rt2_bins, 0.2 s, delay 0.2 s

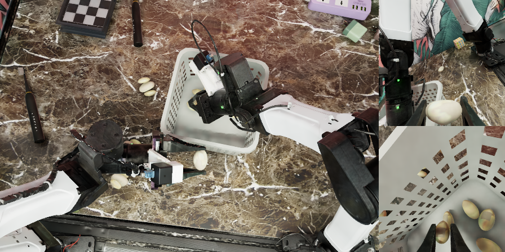R 340 -20 48, 32 60 -74, 56 -75 -37, 17. L 166 -19 175, 1 -99 -14, -88 6 -46, 41. Camera -10 -7 883, 33 0 -94, -1 -100 -1

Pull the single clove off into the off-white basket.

0 128 128 129 128 128 128 255 121 105 123 134 136 129 255
